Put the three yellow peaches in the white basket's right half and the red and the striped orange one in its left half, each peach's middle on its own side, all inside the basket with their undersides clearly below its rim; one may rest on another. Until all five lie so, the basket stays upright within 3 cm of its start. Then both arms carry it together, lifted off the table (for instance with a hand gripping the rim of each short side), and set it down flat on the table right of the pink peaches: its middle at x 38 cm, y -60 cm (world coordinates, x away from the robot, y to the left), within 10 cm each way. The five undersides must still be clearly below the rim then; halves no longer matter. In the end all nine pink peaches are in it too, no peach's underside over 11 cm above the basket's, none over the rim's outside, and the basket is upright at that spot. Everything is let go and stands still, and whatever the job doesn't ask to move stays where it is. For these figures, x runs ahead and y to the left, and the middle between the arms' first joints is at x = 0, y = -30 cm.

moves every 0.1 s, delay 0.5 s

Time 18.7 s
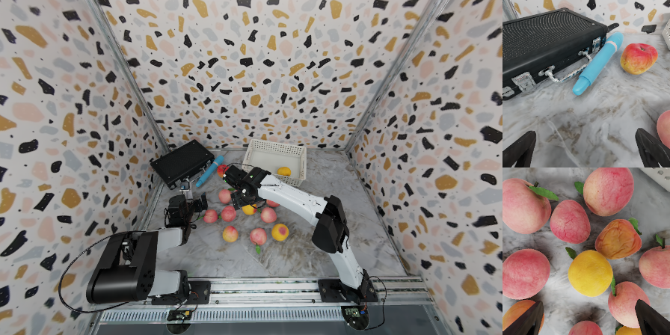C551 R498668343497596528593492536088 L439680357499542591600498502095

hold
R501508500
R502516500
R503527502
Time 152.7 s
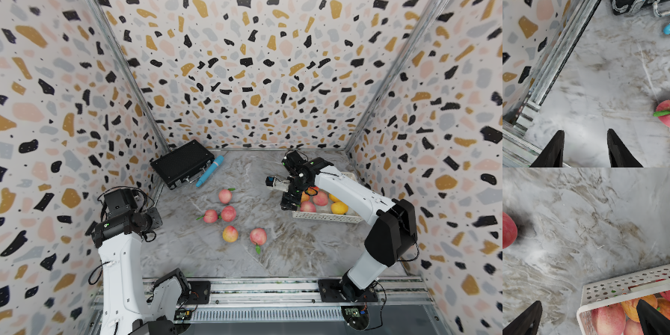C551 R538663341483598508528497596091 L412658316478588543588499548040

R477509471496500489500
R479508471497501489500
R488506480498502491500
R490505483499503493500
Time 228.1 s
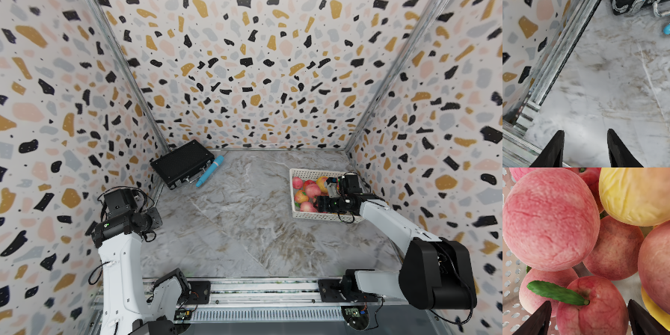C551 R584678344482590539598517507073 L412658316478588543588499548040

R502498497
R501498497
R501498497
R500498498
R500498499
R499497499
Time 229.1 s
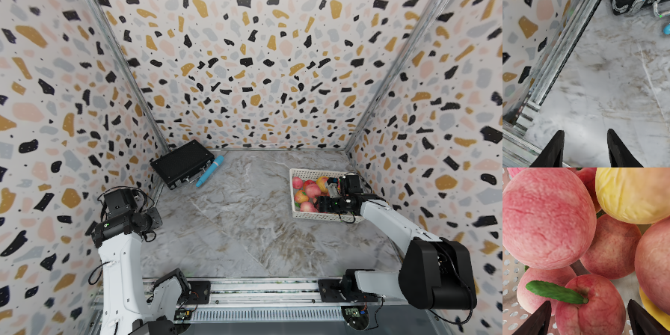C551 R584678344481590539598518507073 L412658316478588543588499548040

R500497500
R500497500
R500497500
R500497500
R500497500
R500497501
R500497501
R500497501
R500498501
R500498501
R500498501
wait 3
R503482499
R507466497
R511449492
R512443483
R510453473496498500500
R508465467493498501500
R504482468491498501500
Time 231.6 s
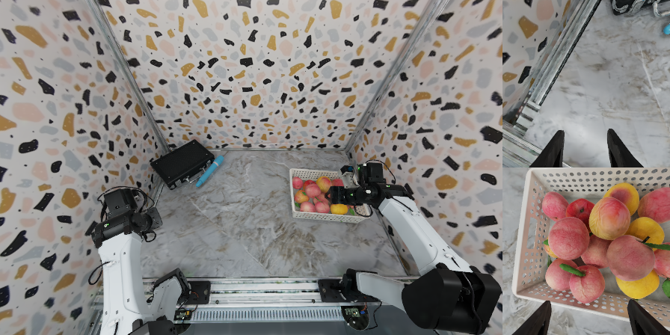C551 R590654342482587546598517507073 L412658316478588543588499548040

R499503497
R499503498
R499502499
R499503499
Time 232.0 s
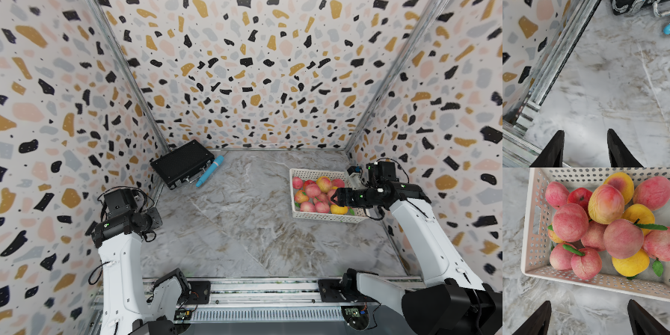C551 R591650336481589541598518507073 L412658316478588543588499548040

R499502499
R499502499
R499502499
R499502499
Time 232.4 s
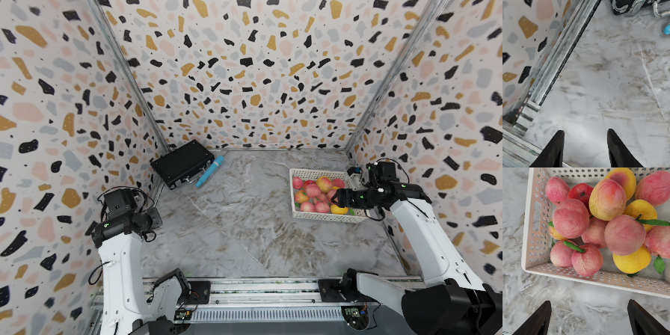C551 R591650335481590540598518508073 L412658316478588543588499548040

R499502499
R499502499
R500502499
R500502500
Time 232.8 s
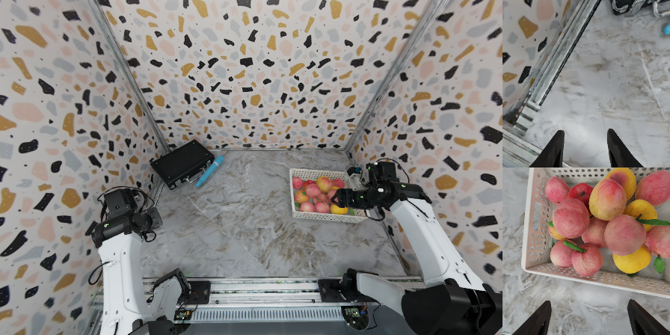C551 R591650335480590540598518508073 L412658316478588543588499548040

R500502500
R500502500
R500502500
R500502500
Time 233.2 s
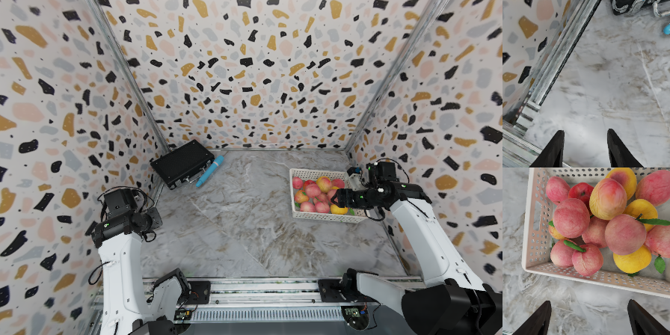C551 R591650335480590539598518508074 L412658316478588543588499548040

R500502500
R500502500
R500502500
R500502500
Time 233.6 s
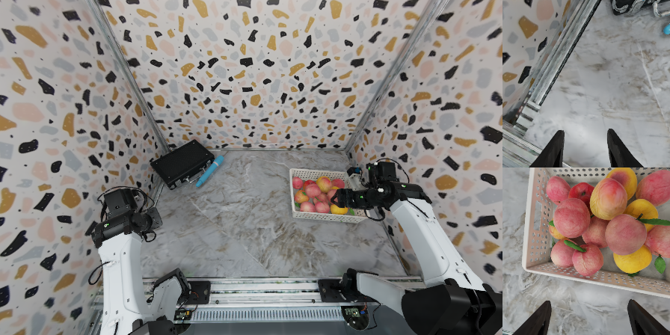C551 R591650335480590539598518508074 L412658316478588543588499548040

R500502500
R500502500
R500502500
done
